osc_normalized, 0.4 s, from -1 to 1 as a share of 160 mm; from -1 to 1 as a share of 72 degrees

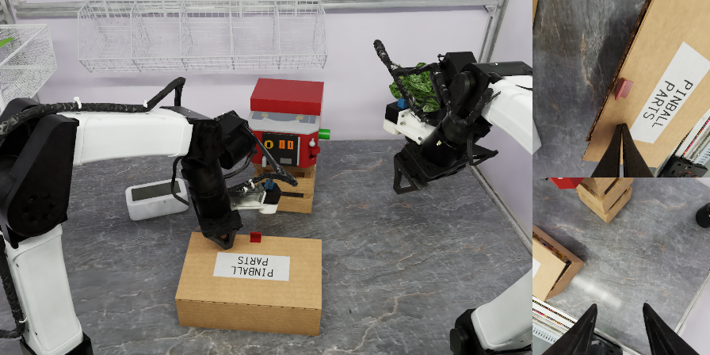R 268 -255 211, 37 21 -91, 49 -87 0, 60. L 244 72 105, 6 -16 -99, -96 -29 -1, 0. Camera -357 22 678, 81 -3 -58, -4 -100 0

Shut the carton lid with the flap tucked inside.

[0.000, 0.000, 0.000, 0.000, 0.000, 0.000, -0.32, 0.017, -0.002, -0.063, 0.003, 0.002, 0.014, 1.00]
